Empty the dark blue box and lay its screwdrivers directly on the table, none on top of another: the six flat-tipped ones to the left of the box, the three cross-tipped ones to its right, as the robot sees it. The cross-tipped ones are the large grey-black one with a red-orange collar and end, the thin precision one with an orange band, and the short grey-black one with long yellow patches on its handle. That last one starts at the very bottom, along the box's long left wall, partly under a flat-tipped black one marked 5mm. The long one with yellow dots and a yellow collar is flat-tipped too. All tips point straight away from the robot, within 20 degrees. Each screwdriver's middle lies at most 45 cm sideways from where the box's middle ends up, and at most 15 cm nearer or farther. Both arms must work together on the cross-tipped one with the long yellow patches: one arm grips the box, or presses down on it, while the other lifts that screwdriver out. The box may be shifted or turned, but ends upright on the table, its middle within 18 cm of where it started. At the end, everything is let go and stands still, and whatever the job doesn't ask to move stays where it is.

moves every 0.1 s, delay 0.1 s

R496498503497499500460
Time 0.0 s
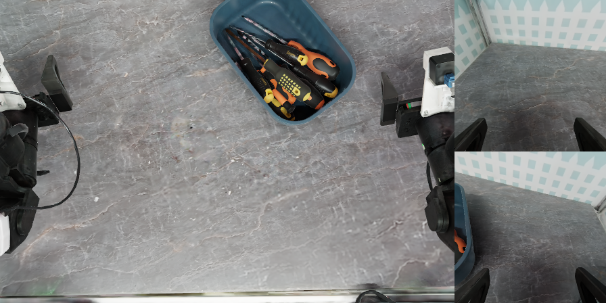C581 R578670313492539592597483516094 L424668313481533592598503519095

R492496506494497499460
R484489512489495498460
R476482518486492498481
R471480519482491497490
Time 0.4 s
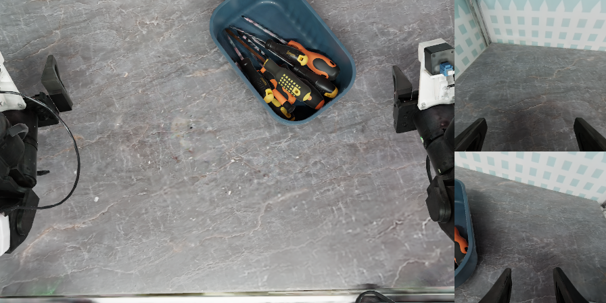C581 R575669316489545589597483520041 L424668313481533592598503519095

R470486515477490496500
R469496511472490496500
R469505508469490495500
R469515505466489495500
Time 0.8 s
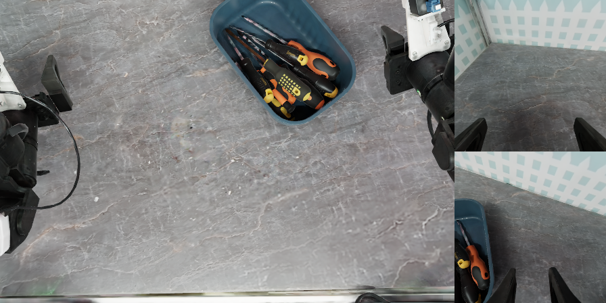C581 R565658326483556581594484531036 L424668313481533592598503519095

R468518503466489495500
R467519503467488496500
R466520503468488496500
R465526502469488496500
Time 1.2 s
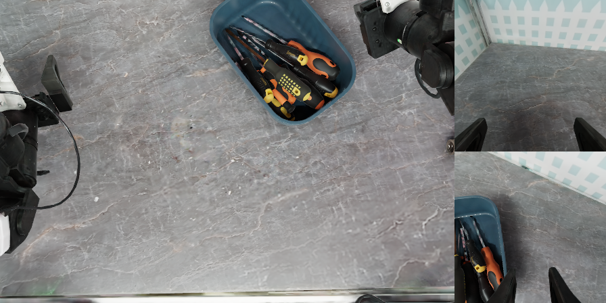C581 R555658335479576562589490543036 L424668313481533592598503519095

R467529499470489497500
R475527493475491497500
R479525490478492498500
R483520490481493498500
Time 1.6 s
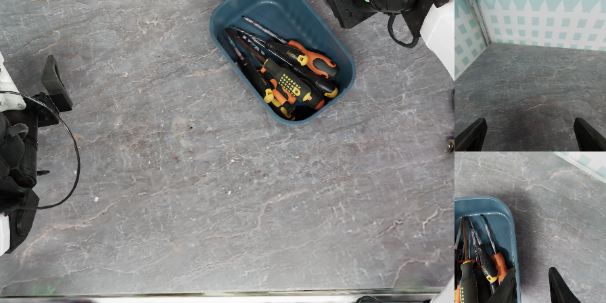C581 R546664341477588541585497553036 L424668313481533592598503519095

R483516494484493499500
R484516494486494499500
R486516490486494499500
R490512489489496500500
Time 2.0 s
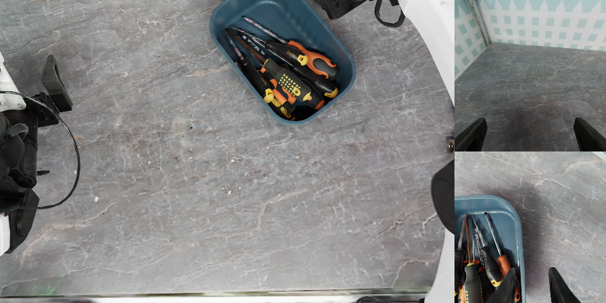C581 R541668343477592531583501556036 L424668313481533592598503519095

R491510490490496500500
R491510490490496500500
R489509495491496500500
R488512493490496500500
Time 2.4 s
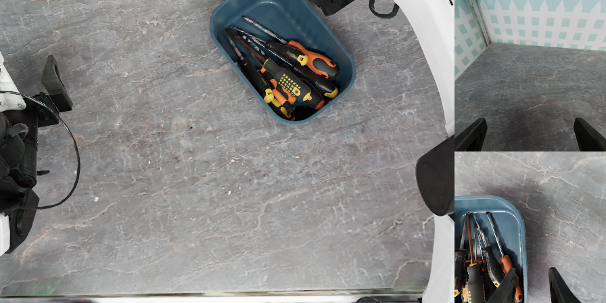C581 R539669344477594526581504558036 L424668313481533592598503519095

R490513490490496500500
R492511488491496500500
R495509486492497501500
R495506488494497501500
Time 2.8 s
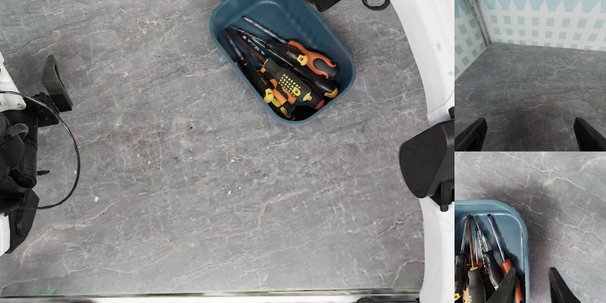C581 R538670345478595522581505559036 L424668313481533592598503519095

R495506490495498501500
R495506490495498501500
R496505492496498501500
R497505494497498501500
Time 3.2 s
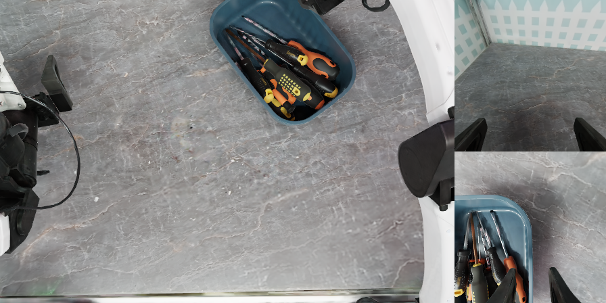C581 R537671343477595519580507560036 L424668313481533592598503519095

R498504497
R499503499
R500503500
hold
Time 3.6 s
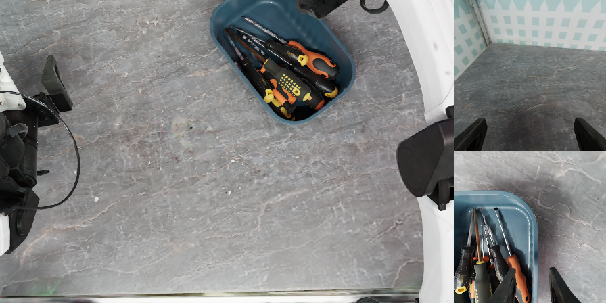C581 R537672341476596516579510561036 L424668313481533592598503519095

R500498502
R500497502
R500497502
hold
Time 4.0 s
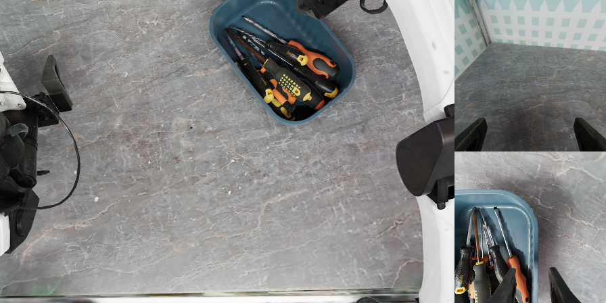C581 R537672342476596516579510561036 L424668313481533592598503519095

hold
hold
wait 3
R501507499
R501513499
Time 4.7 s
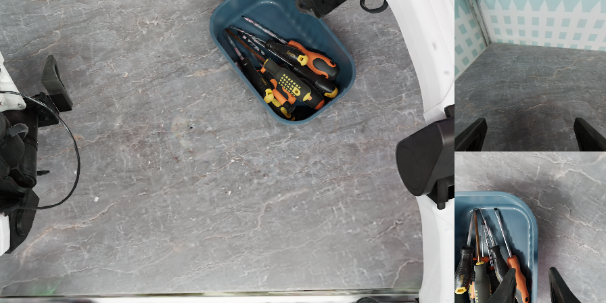C581 R537672342476596516579509561036 L424668313481533592598503519095

R501519499500501499500
R500512502
R499503506505501501500
R498497507506501501500
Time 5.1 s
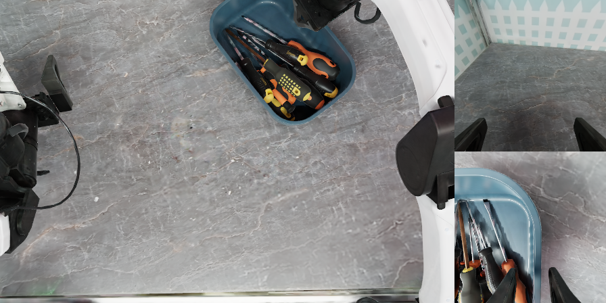C581 R537681340477597511579512560036 L424668313481533592598503519095

R499491507506501501500
R499489506506501501500
R499490505506502501500
R499493503505502501500
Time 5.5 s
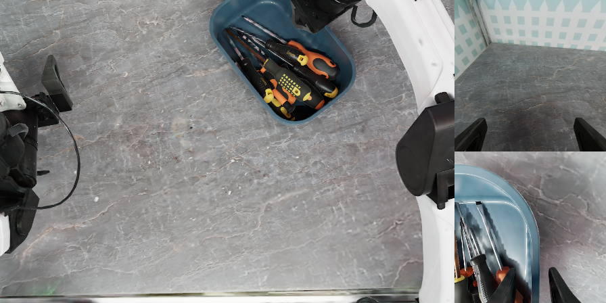C581 R537685340477597512579511560036 L424668313481533592598503519095

R499491503505502501500
R499484506507501501500
R499480506507501501500
R499478506506502501500
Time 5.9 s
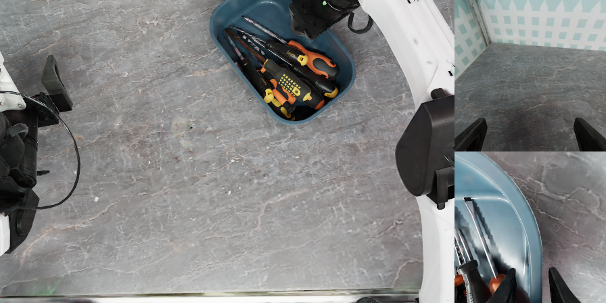C581 R537689340478597511579511560036 L424668313481533592598503519095

R499477505506502501500
R499476505506502501500
R499477505506501501464
R500479504505501501464
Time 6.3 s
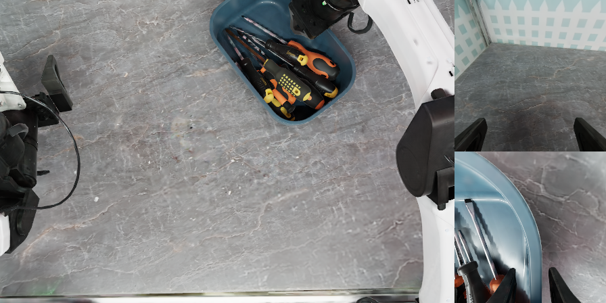C581 R537688340477597513579511560026 L424668313481533592598503519095

R501485503504501501485
R501493503
R501494503
R501494503
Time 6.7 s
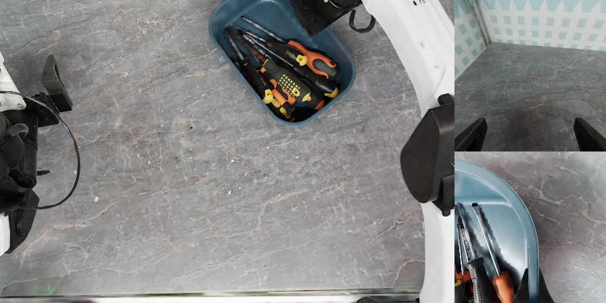C581 R537685340477596515579510560004 L424668313481533592598503519095

R501494503
R501495503
R500495503
R499495502
R499496502
R499497501
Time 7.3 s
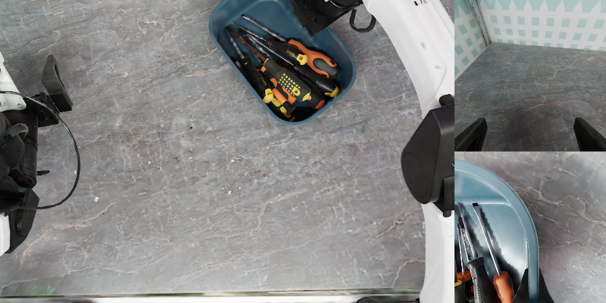C581 R537684340477596516580509560004 L424668313481533592598503519095

R499498501
hold
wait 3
R499499492499503500497
R499498485500506500497
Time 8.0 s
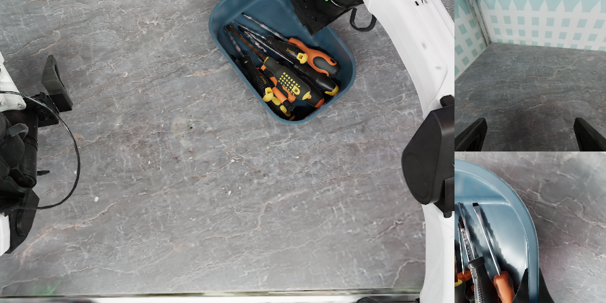C581 R537683341477596517580508560004 L424668313481533592598503519095

R499499475499510500497
R497500469499513500497
R493501468499514500497
R491502468500515501497
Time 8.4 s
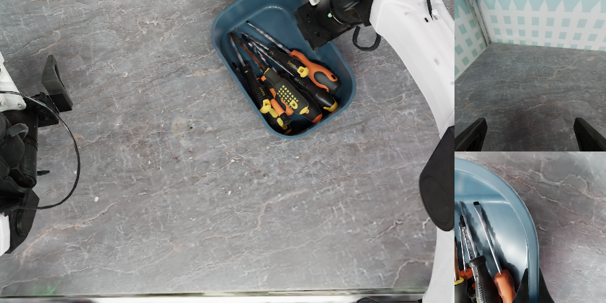C581 R538682331480596519585508552004 L424668313481533592598503519095

R492502470500516501497
R494502471501517501497
R495502472501517501497
R495501472501518501497
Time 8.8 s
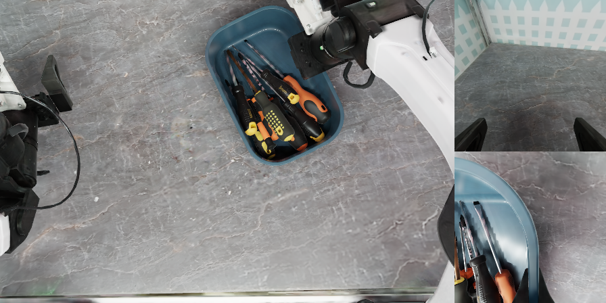C581 R537682320482596521591508540004 L424668313481533592598503519095

R494502472501518501497
R494502472501518501497
R495502472501518501497
R495502472501518501497
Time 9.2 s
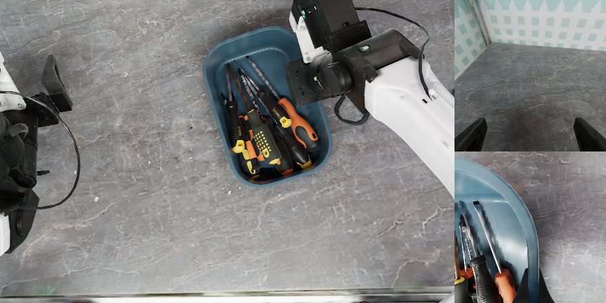C581 R536682310486596524596507528004 L424668313481533592598503519095

R495502472501518501497
R495502472501518501497
R496502476501517501497
R496502480501516501497
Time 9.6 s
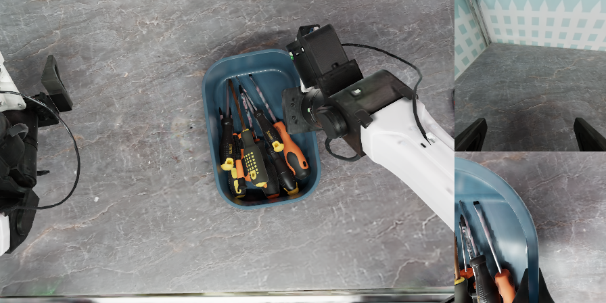C581 R535682299490596525599507514004 L424668313481533592598503519095

R498502491502512501497
R499505497501508499498
R502511500500505498498
R503512501499504497498
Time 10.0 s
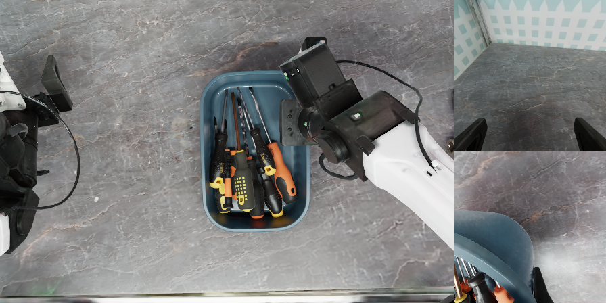C581 R533679295489595528599510505003 L424668313481533592598503519095

R503512501499503497498 L503499496497501499460
R502512501499503497498 L507497493495501499460
R502512501499502497526 L514493485489502498460
R502511501500502497526 L520489480485503496478
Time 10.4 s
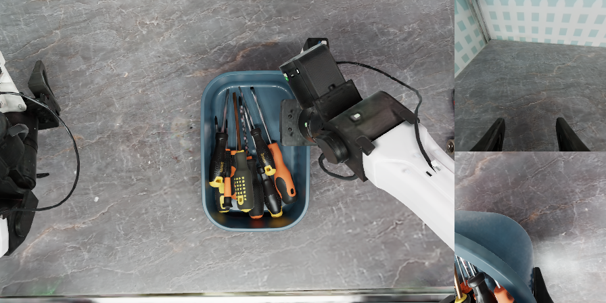C581 R533679295489595528599510503006 L425669311482537591598503518052

R502511501499501497519 L523488474480503495487
R505512496497500496500 L523494469476503495500
R507502494499499497500 L523504464471503495500
R506489494502499499500 L522511460468503496500
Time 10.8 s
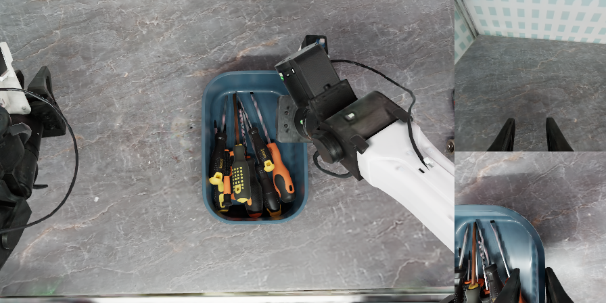C581 R532680296490595530599510502028 L434660306490548587599500512035

R506471496506499503500 L520514460470502496500
R505454497511499506500 L519513461472502496500
R505448497512499507500 L515511465476502497500
R518459491508499504500 L514508468479502497500
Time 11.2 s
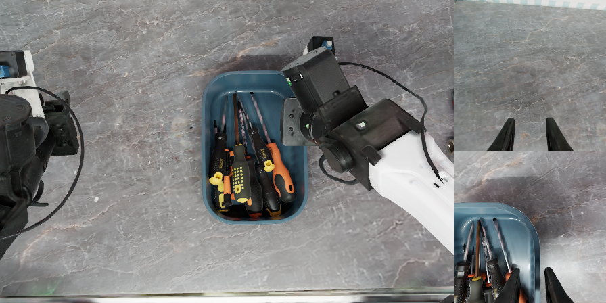C581 R533674296487593535599513502028 L441661297496569572600499507035

R531474484503499499500 L515506470480502496500
R540486477499498496500 L517505472481502496500
R544492474497498495500 L517505473481502496500
R543494473496497495500 L517507473481502496500
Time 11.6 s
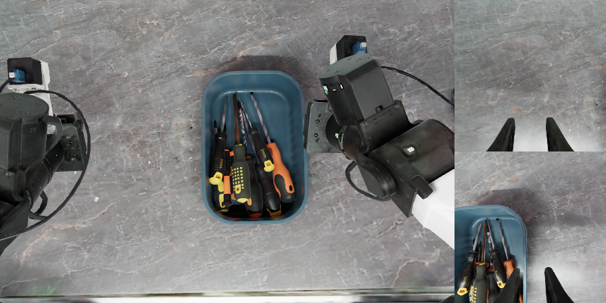C581 R541666293486590541599515501028 L446662290500580560600497504035

R543496472495496495500 L517508472481502496500
R529497478495495496500 L511506478486501497500
R525498478495495497500 L510505480487500498500
R522499479495495497500 L509504482488500498500
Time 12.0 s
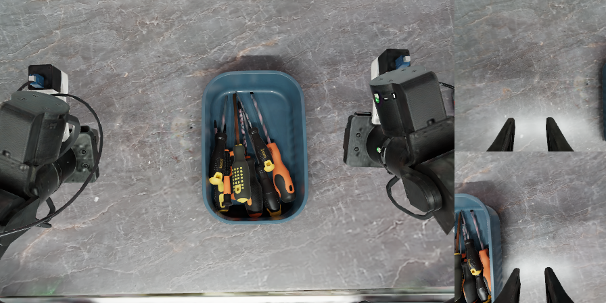C581 R554665288492592539600510499028 L451664284505588547600494502035

R523499478495495498500 L511502484489501498500
R522497480496496498500 L510501485490501498500
R517497482497495499500 L508501486491500498500
R510498485497495499500 L505500489493500499500
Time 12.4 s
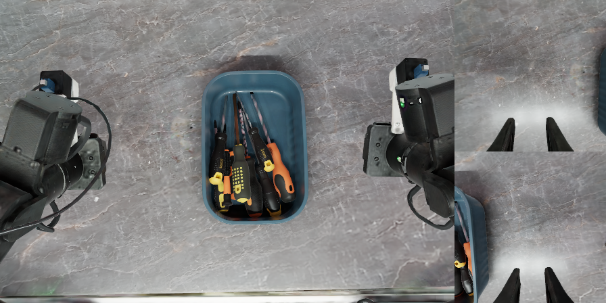C581 R561665284495593537600506499028 L454665280507592539600492501035

R508498486497496500500 L504500491494500499500
R507498487497496500500 L504500492495500499500
R508498487498497500500 L504500493495500499500
R508497487498497500500 L505499493495500499500
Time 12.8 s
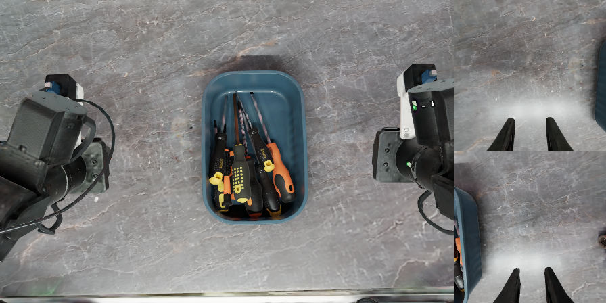C581 R564666282496594535600505500028 L455665278508593535600491501035

R508497487498496501500 L504499493495500499500
R508497488498497501500 L504499493495500499500
R505498489498497501500 L503499494496500500500
R501498490498496501500 L502499495497500500500
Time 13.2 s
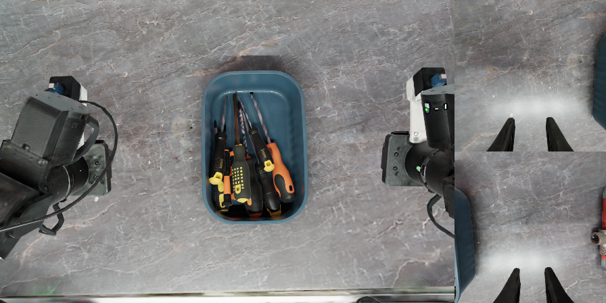C581 R567666281497594535600503500028 L456665277509594532600490501035

R500497492498496501500 L501498497
R499497492498497502500 L501498497
R499497492499497502500 L500498497
R499497493499497502500 L500498497
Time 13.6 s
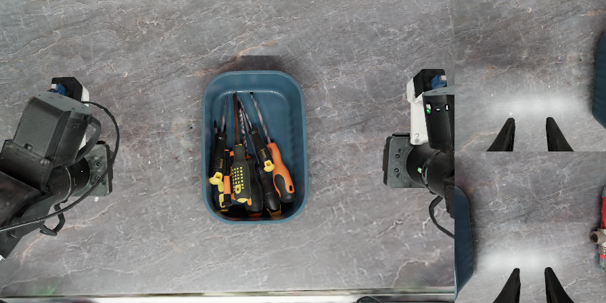C581 R567666280497594534600503501028 L457666276509595531600490500035

R499497494 L500498498
R499499496
R499500497
hold
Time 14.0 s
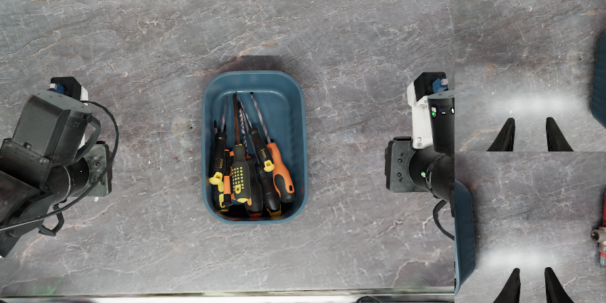C581 R567665279495594533600504503028 L457665276509595530600490501035

hold
hold
hold
L508500500499499500505
L516501499499499499505
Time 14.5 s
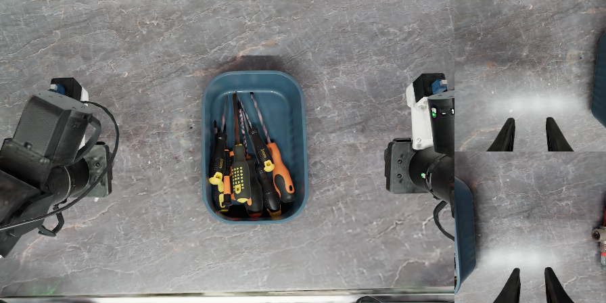C581 R567665278495594533600504504028 L457665276509595529600490501035

L529501499498499499500
L536502498498498499500
L531501500499497500500
L530501500499495500500
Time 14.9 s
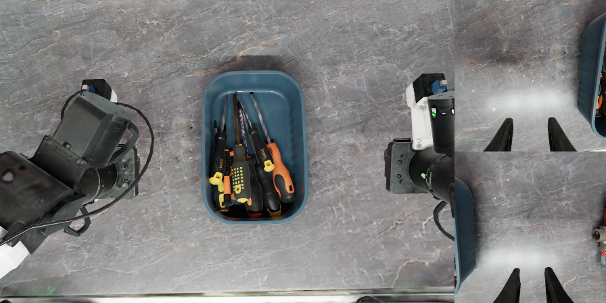C581 R567665278495594533600504504028 L470666274512596525599488498039

L531501501499494500500
L533501502499494500500
L536502500499495501500
L535503500499494501500
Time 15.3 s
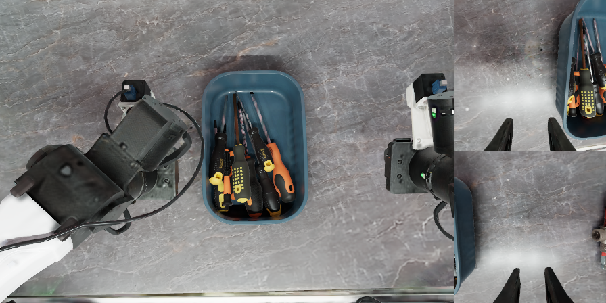C581 R567665278495594533600504504028 L480666274513596523599487500039

L533503500499494501500
L533503500499494501500
L533503500498495501500
L533503500498495501500
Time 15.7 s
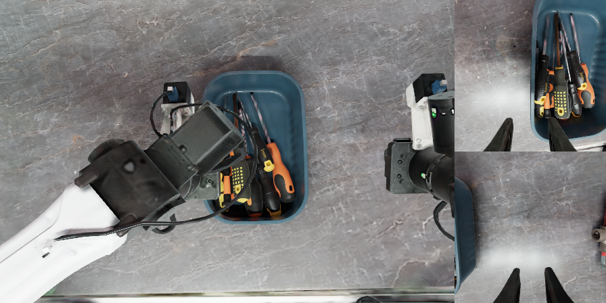C581 R567665278495594533600504504028 L494666273514597521599486502039

L528506499498496502500
L522508498498496503500
L516509498498496504500
L512508499498497504500
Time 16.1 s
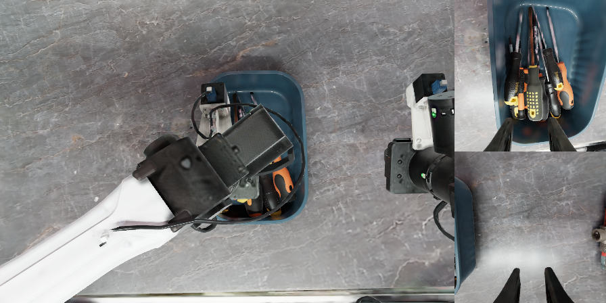C581 R567665278495594533600504504028 L506667273514597519599485504039

L508507500499497503500
L503505501499498503500
L499507500499498504500
L497509501499498504500
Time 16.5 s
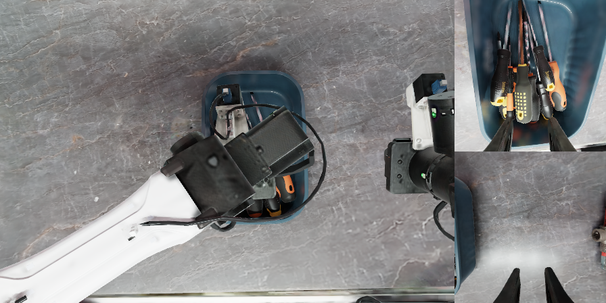C581 R567665278495594533600504504028 L510669273513597518599486506039

L497512500499499505500
L496514500498499505500
L497514500498500505500
L496510500499500504500
